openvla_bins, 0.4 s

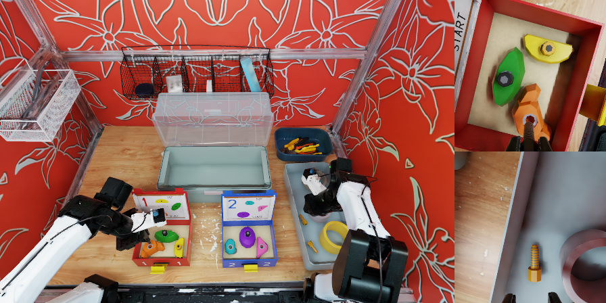R 282 194 850, -20 44 88, 95 -14 28, 21. L -249 258 759, 36 52 77, 27 74 -62, 15. Camera 877, -1 -64 -76

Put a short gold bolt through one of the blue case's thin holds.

126 134 132 128 128 128 54 127 134 134 129 127 127 0
